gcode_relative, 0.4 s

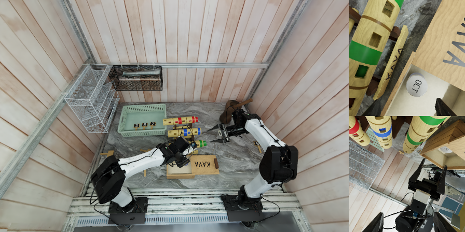R 296 -149 219, -1 90 -43, -85 -23 -48, 58. L 227 1 107, 32 -40 -86, -88 -46 -11, 62. Camera -118 62 904, 63 -1 -77, -2 -100 0

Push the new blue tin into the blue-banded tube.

T1 G91 G1 X-0.7 Y7.7 Z3.5 A-0.2 B1.1 C-0.1 S57.8
T2 G91 G1 X-6.3 Y-2.8 Z-5.5 A-0.1 B2.9 C2.9 S62.2
